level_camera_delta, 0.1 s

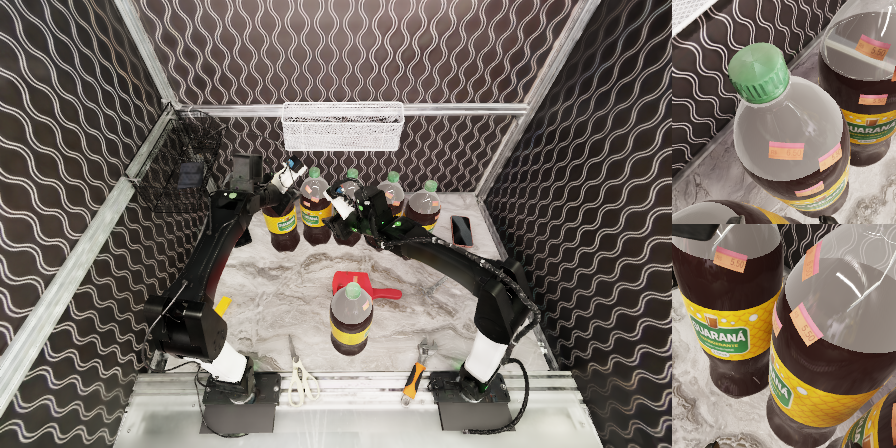R -12 623 530, -66 46 60, 64 -7 76, 56. L -118 557 563, 48 55 68, 68 25 -68, 34. Camera 884, 0 78 62, 100 0 0

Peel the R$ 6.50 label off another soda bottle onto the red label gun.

R489443536517519537501 L500500500500500500499
